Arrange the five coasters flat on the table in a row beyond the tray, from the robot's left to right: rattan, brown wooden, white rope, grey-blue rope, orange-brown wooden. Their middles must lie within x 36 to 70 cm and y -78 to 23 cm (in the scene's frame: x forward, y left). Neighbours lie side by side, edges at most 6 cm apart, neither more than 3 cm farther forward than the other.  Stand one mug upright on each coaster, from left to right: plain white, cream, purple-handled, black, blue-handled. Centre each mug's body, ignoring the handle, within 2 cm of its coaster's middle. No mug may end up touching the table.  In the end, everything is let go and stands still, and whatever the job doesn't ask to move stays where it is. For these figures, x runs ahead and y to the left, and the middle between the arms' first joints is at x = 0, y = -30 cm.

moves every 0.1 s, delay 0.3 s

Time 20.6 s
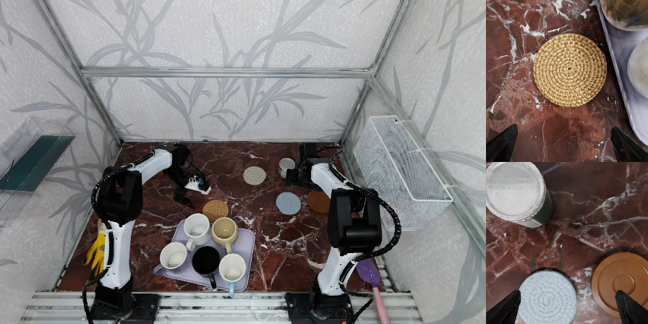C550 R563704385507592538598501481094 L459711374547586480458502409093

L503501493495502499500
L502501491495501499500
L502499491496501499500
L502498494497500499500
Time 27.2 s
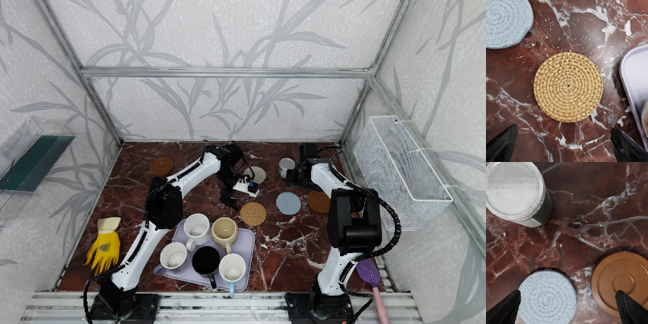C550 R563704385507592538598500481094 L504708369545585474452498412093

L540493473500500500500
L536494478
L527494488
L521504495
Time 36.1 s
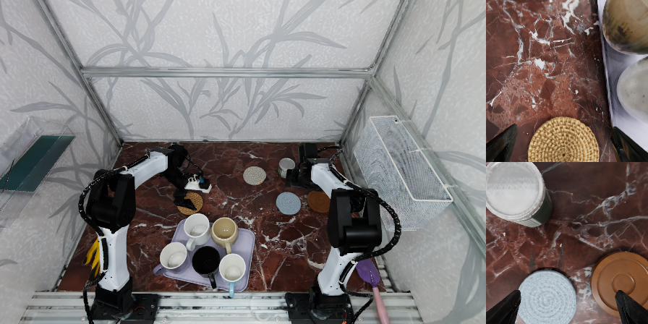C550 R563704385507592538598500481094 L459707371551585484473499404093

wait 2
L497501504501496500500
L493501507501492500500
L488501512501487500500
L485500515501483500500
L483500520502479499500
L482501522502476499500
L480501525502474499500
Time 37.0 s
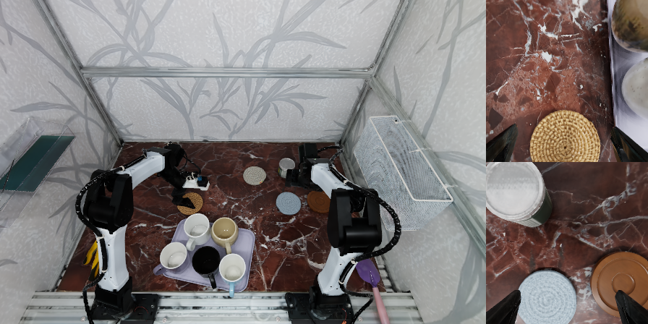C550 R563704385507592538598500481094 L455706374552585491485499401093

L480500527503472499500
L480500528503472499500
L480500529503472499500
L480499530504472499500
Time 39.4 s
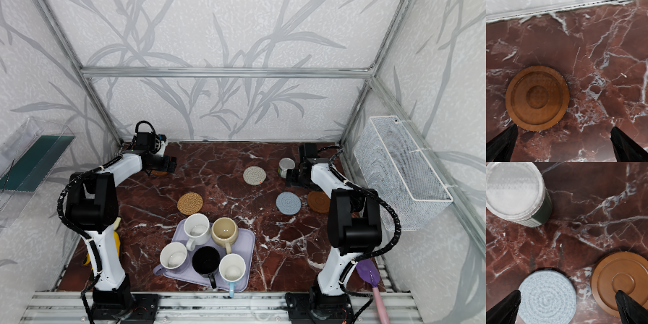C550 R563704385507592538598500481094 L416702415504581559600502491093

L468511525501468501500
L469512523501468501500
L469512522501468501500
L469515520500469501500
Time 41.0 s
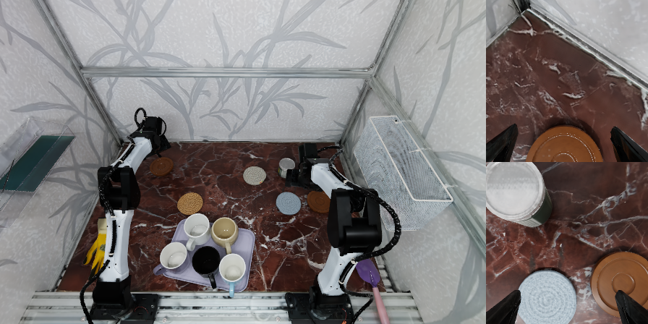C550 R563704385507592538598500481094 L397706436465579551580498560093

L494523505500497504500
L494519504500497504500
L494515504501498503500
L495515504501498503500
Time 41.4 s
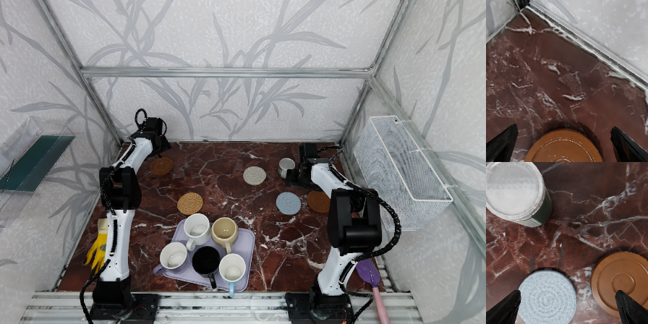C550 R563704385507592538598500481094 L397709436464579549580499560093

L495515504500498503500
L495516503499498503500
L497515501
L498505501
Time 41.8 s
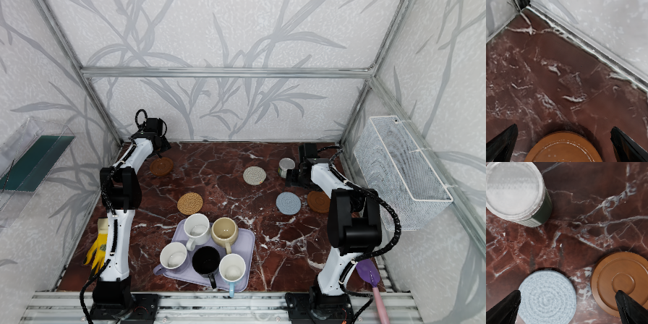C550 R563704385507592538598500481094 L396709437463578550579499561093

L499493503
L500488504503500500500
L501489503
L501491502
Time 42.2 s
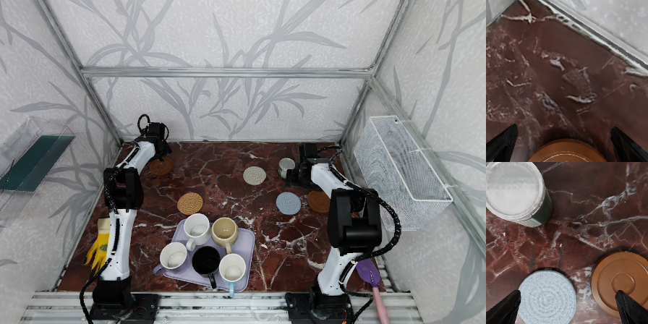C550 R563704385507592538598500481094 L395715436461579547579503562093

L501493501
L501493501
L501493501
L501493501
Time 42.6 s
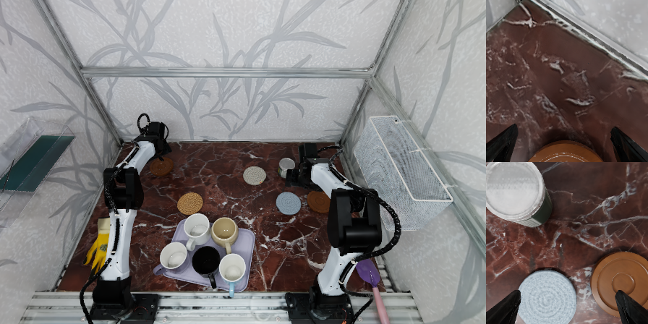C550 R563704385507592538598500481094 L395714437461578548579502562093

L501494500
L501495500
L501496500
L501496500
L501496500
L501496500
L501496500
L501497500
hold
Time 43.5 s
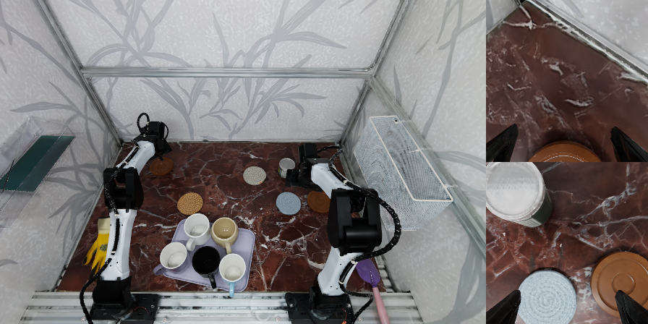C550 R563704385507592538598500481094 L395714437461578548579501562093

hold
hold
hold
hold
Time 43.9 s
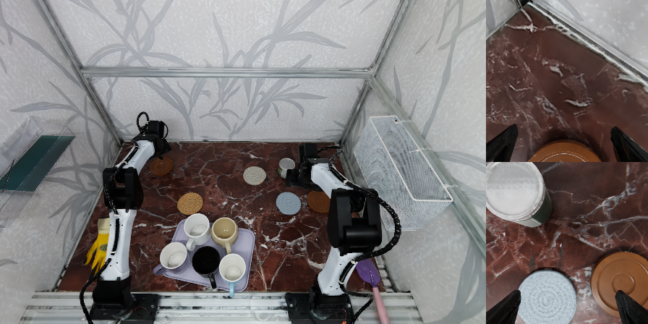C550 R563704385507592538598500481094 L395713437461578549579501562093

hold
L496510503
L491518507
L491523506
L490532503
L493545497496499500500
L496551494495500501500
L499550493494500501500
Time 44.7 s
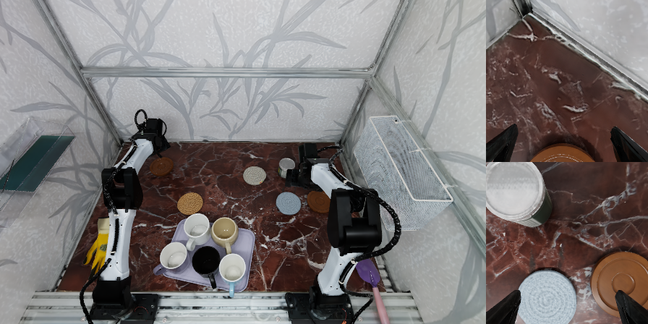C550 R563704385507592538598500481094 L394709440461576552578497562093

L499547494495500501500
L505534494496500501500
L511528492496500501500
L515528485495500501500
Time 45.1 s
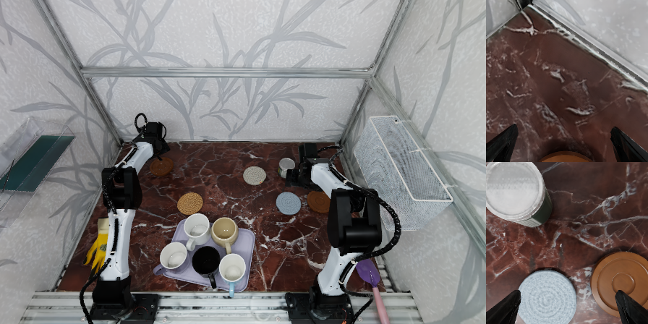C550 R563704385507592538598500481094 L393714439461576551578498563093

L519524481496500501500
L524519473496498500500
L525511470498495499500
L520511474497495499500
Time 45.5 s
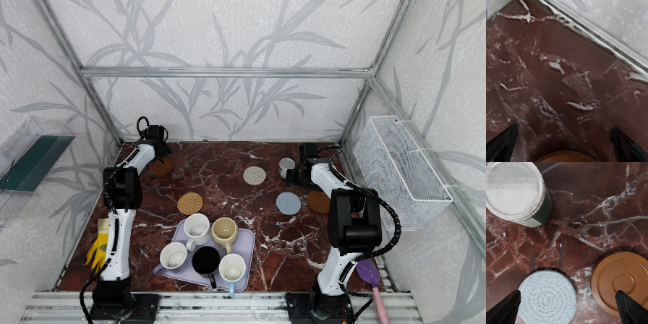C550 R563704385507592538598500481094 L397721435461579548578500563093

L523511475496493498500
L526512474495491497500
L520512475494493498500
L527511473493492498500
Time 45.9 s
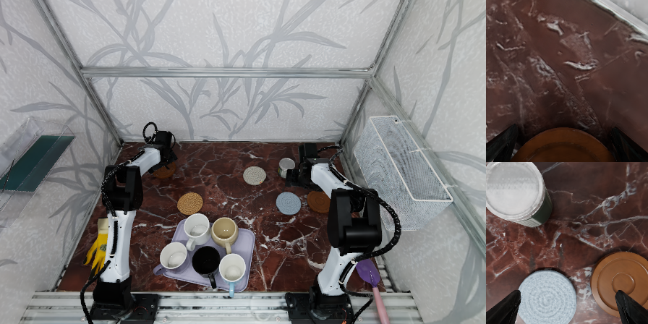C550 R563704385507592538598500481094 L404721429462580546576499565093

L531510473492491499500
L528509475493491499500
L533511475493492500500
L533516474494492501500
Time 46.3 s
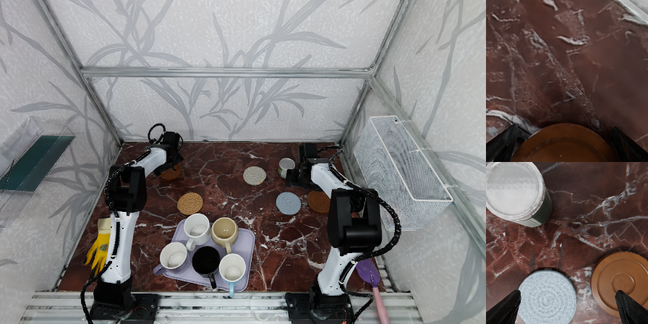C550 R563704385507592538598500481094 L412721424462583542571497570093

L527518476494492502500
L530520477494494503500
L532521478494496503500
L528524480494497504500
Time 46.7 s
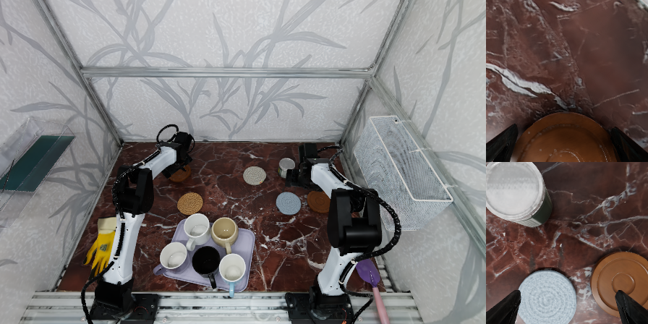C550 R563704385507592538598500481094 L426719419463584539567495574093

L530529480493499505500
L531531481493502506500
L527532482492503506500
L530531483492506506500
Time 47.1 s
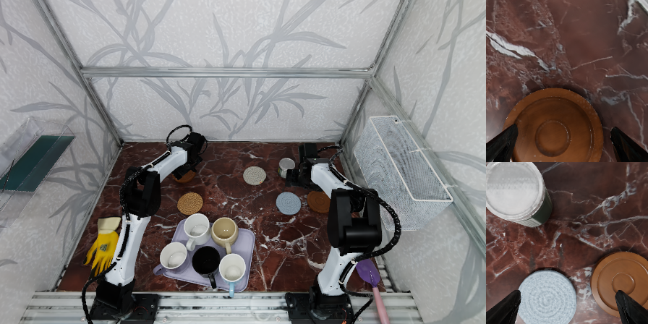C550 R563704385507592538598500481094 L439716417465585540567493574093

L532529485493508507500
L530529486493508507500
L532530483493510507500
L533530481493512507500
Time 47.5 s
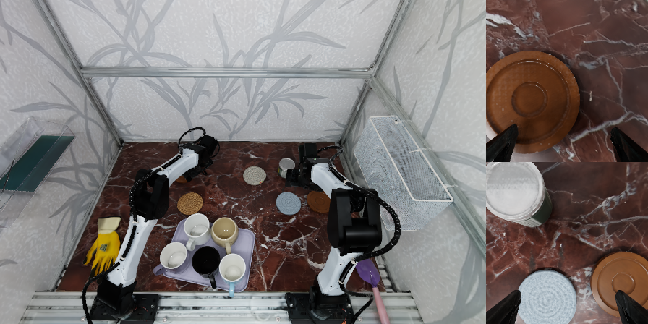C550 R563704385507592538598500481094 L451716415468585543572492569093

L528531480493512508500
L530530479493513508500
L532529477494514507500
L529528477494514507500
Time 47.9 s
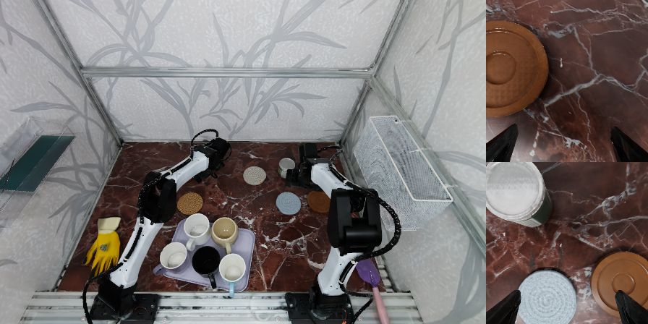C550 R563704385507592538598500481094 L463716412472584545578493562093

L528528472494515507500
L528523469495515506500
L523517471497514505500
L520507467498515503500
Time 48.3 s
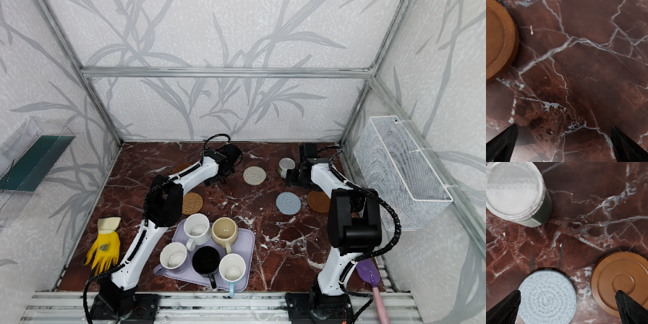C550 R563704385507592538598500481094 L475720405476585547587497550093

L517507461498516502500
L511506468499514502500
L504507469500513501500
L498510469500512501500
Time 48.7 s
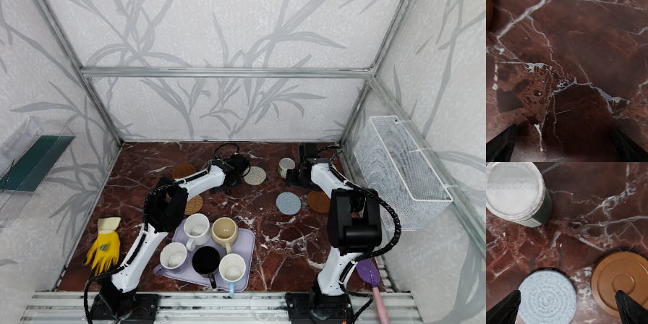C550 R563704385507592538598500481094 L480721396480585548592500539093

L491513470499510502500
L494511476500508501500
L498511486500506501500
L498512490500504501500
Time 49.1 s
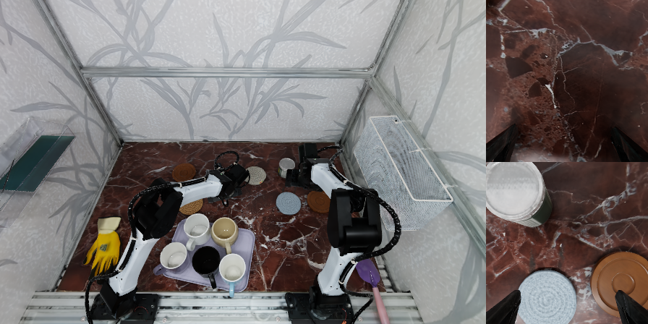C550 R563704385507592538598500481094 L479721385485585550596500529093

L495506503499503502500
L490500511499503502500
L489490514498503503500
L488480516499502502500
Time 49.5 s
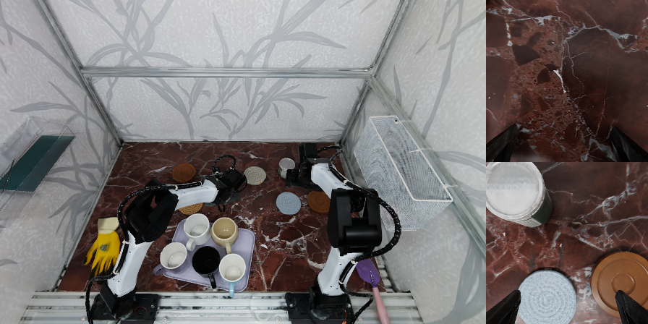C550 R563704385507592538598500481094 L479721383488585552597499526093

L491472511498502503500
L493470504497502503500
L495476500497502504500
L495485499496502504500
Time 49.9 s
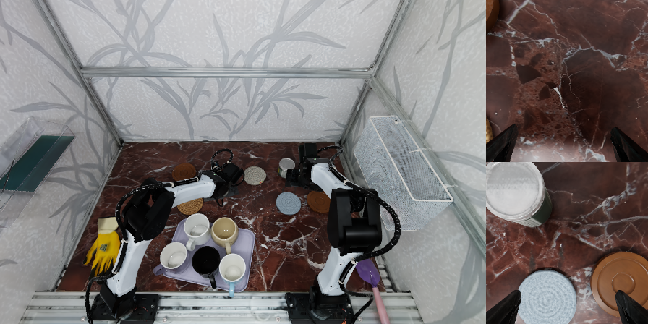C550 R563704385507592538598500481094 L478713390489584553597497525093

L492498497495501505500
L492506496495501505500
L491511495496501505500
L492512495496501505500
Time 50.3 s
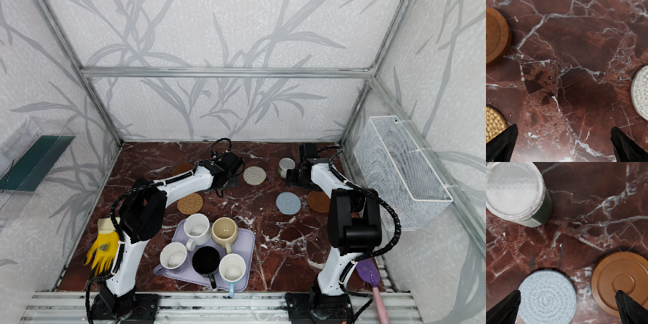C550 R563704385507592538598500481094 L479705391490584554597496524093

L493512496497501504500
L493512497497501504500
L494511497497501503500
L494511497497500503500
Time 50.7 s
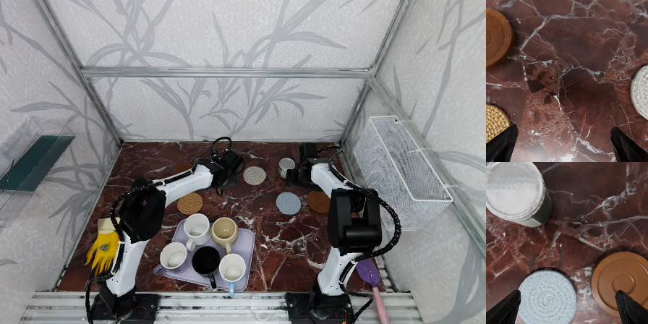C550 R563704385507592538598500481094 L478704390489584553597497524093

L496511497497500503500
L498510497
L499509498
L499508499
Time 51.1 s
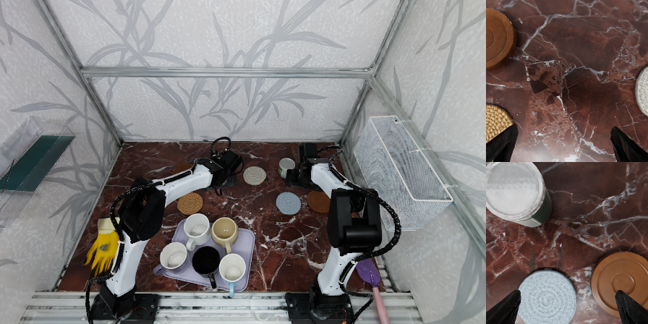C550 R563704385507592538598500481094 L477705390488585552597499523093

L500508499
L500507499
L500504499
hold
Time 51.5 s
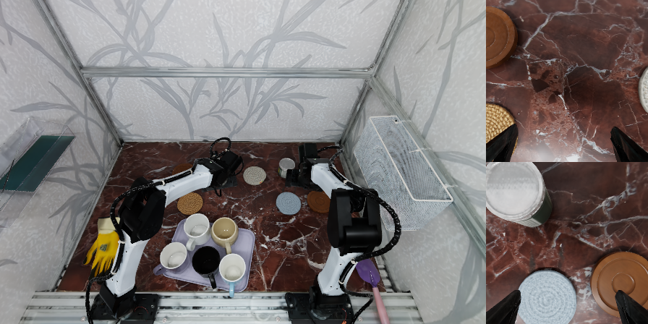C550 R563704385507592538598500481094 L477706390488585551597500523093

hold
hold
R493493506 L492498506501497500500
R485487512501499500500 L483497511501494500500
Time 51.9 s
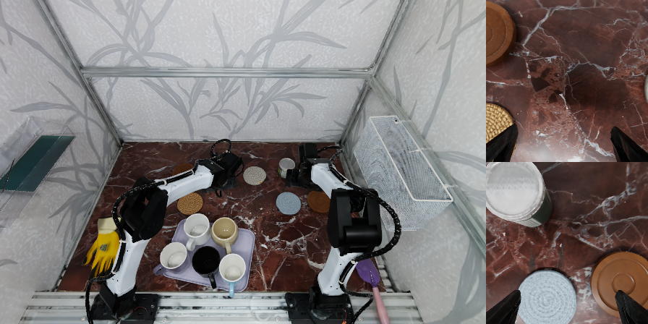C550 R563704385507592538598500481094 L476707390487585550597501523093

R478481520 L473495518501491500500
R471480525502499500500 L465494523502489500500
R469485524501499500500 L463492526502487500500
R470489522 L465490528503487500500
R471492522499500499500 L467488528504487500500
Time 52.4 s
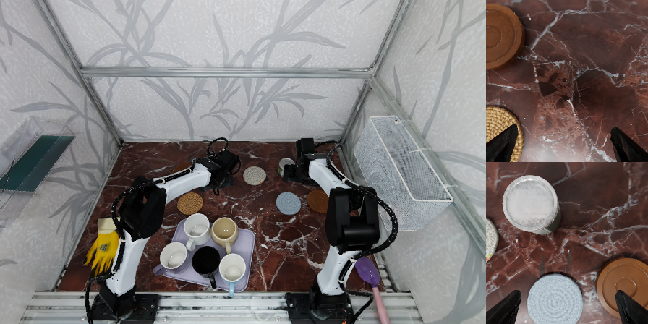C550 R556697392505591542599502483094 L468708394482586548595503530093

R471494523 L467489526504488500500
R470498522500500498500 L465489525503488500500
R470501523 L465489526503487500500
R469504523500501498500 L465489526503487500500
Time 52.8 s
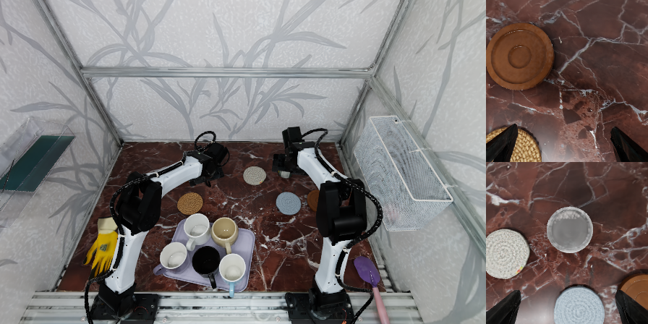C550 R547694400504590543599502485094 L458707401477585547591502540093

R469506525500501498500 L465490525503487500500
R470510524500501498500 L464491523502487501500
R471513523500500498500 L464491523502487501500
R471517522500500498500 L464491523502487501500
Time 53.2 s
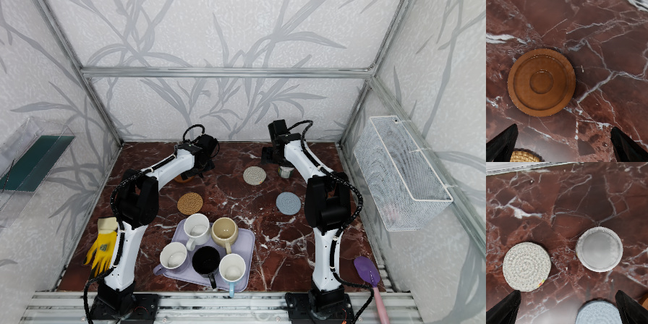C550 R535694410504589545599502487094 L446705409471584545585502553093

R472519522501500498500 L463491522502487501500
R473523521 L464491520502487501500
R476524519 L467492517501488501500
R483520513 L475493511501491501500
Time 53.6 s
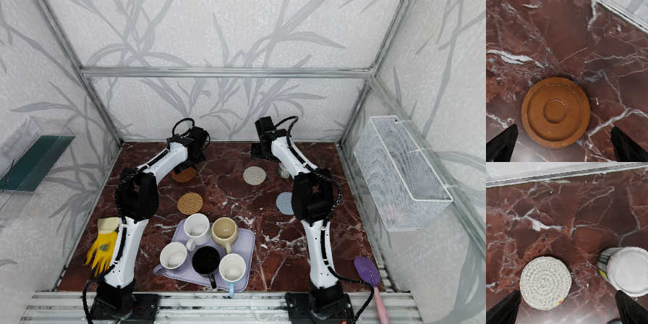C550 R526698418504588547599502489094 L435704417465584542578501563093

R490520509500501498500 L482494506500493501500
R495519506 L488495503500495501500
R495518507 L491494504501496501500
R494518509 L491495504501496501500
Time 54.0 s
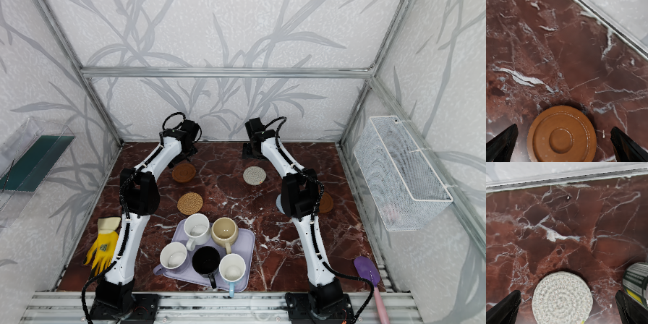C550 R520704422504588547599501489094 L428703422461583539572501569093

R493515509 L490495503501496501500
R493512509 L491495504501497501500
R494509508 L493495502501497501500
R494510508 L495495502
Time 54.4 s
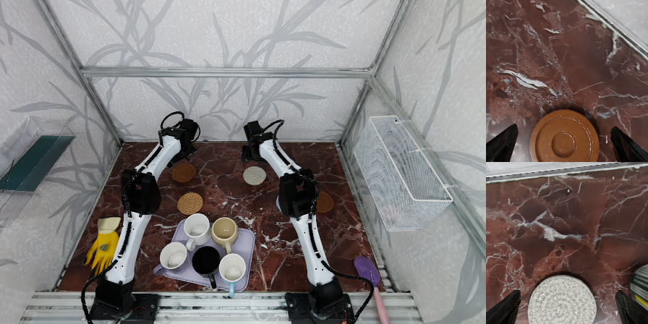C550 R520709423505589545599500489094 L427703423461583539571501570093

R495511507 L496495501
R495511507 L496495501
R495508506 L496495502
R496506505 L497495502
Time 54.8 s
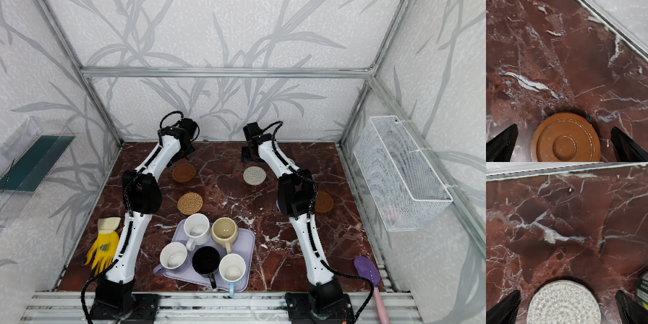C550 R520711424505589546599500489094 L426703423460584538571502571093

R496504504 L497496502
R496504504 L498498502
R496504504
R497504503
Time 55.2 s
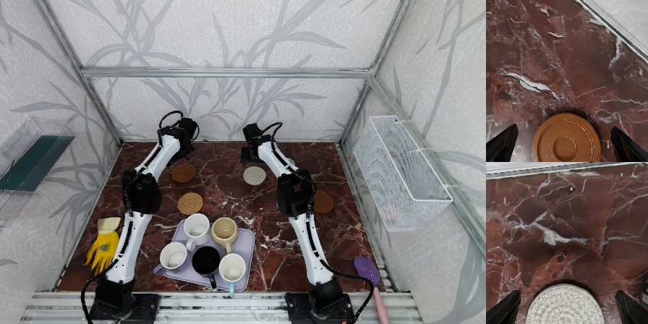C550 R520712425505589546599500489094 L426702423459583538570501572093

R497503501
hold
hold
hold
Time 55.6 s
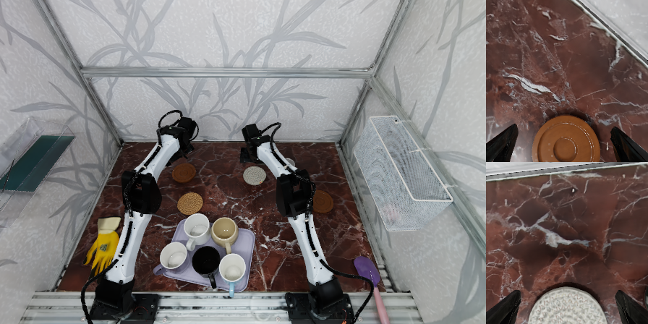C550 R519713426506588547599500489094 L425702423459583538569501572093

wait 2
R501510504
R502518508
R503525507
R505527504
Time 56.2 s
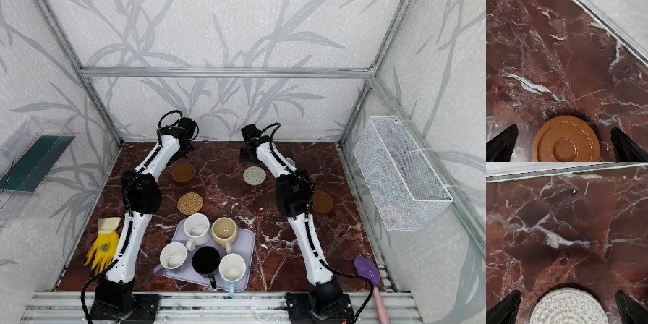C550 R518714426506588548599500488094 L425702423459583538569502572093

R506520500
R505516499
R504512500
R504509500
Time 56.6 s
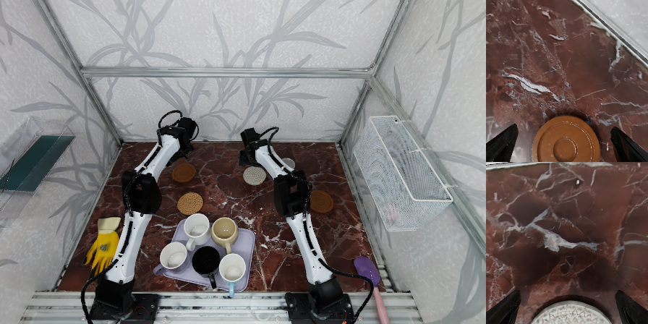C550 R518722427506588547599500488094 L425702423459583538569502572093

R503506496
R501503492
R500504484496499500500
R500504479496499500500
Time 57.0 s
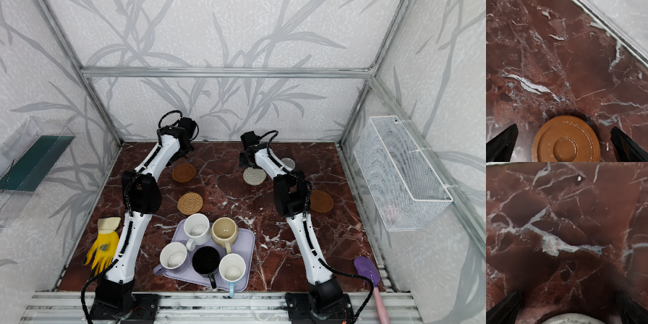C550 R518723429506586550599500488094 L425702423459583538569502572093

R501505472495499500500
R500506465494499500500
R501506458494500500500
R501506453493500501500
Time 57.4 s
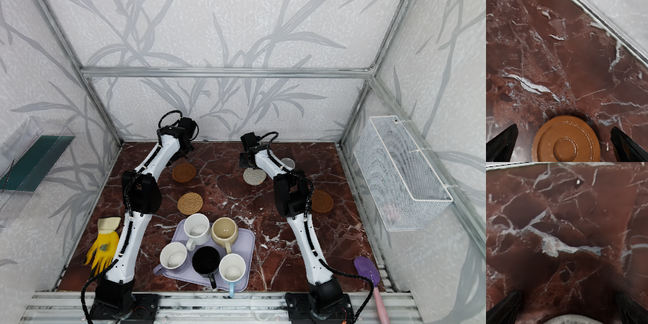C550 R518723427506585552599500487094 L425702423459583538569502572093

R503506447494501501500
R505506444494502501500
R505506456494502501500
R505506457494502501500
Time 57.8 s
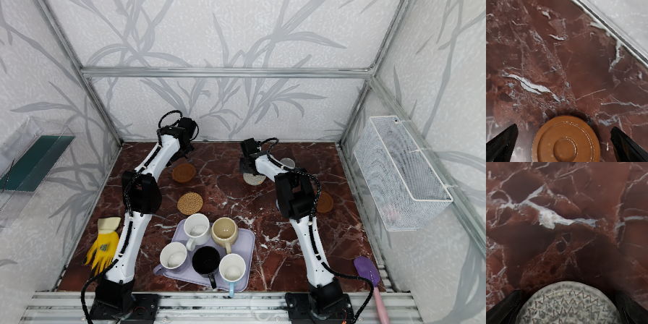C550 R518723416507585552599500487094 L425702423459583538569501572093

R507507454494503500500
R508507451493503500500
R505507447493503500500
R504509445494503501500
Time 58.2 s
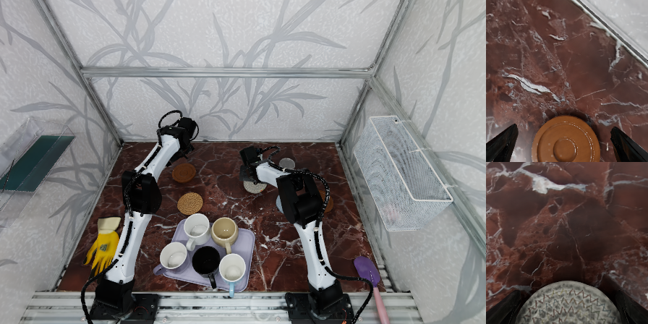C550 R519723407507584553599501485094 L425702423459583538569501572093

R504509450494502501500
R501509453493502501500
R499510455493502500500
R499511458493502500500
